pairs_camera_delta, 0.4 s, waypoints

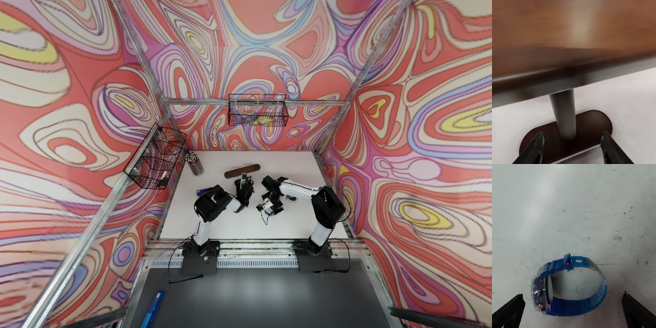R 154 276 872, -11 73 68, -52 -62 59, 93. L -15 118 966, -3 -55 83, 100 0 3, 51. Camera 896, 0 -62 -78

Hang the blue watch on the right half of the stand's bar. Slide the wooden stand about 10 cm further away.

R: position x=+0 y=+15 z=+11 rotation rx=-1.9 ry=+0.7 rz=-0.6 | L: position x=-6 y=-16 z=+12 rotation rx=+0.3 ry=-0.8 rz=-2.4 grip=+1
